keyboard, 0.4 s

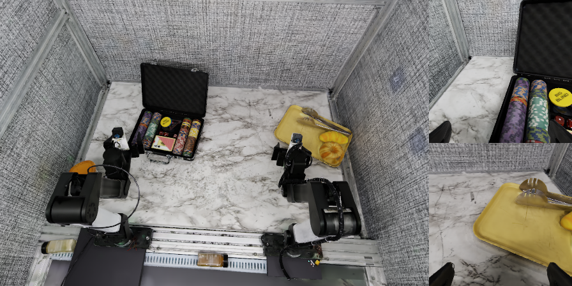R 301 899 489, 18 39 90, 98 -3 -19, 91. L -352 858 519, -12 18 98, 99 6 11, 91. Camera 992, 0 87 49, 100 0 0

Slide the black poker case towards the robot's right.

R> a87 r4 w6 k4 q4 j7 L> a6 r2 w25 k9 e12 l7
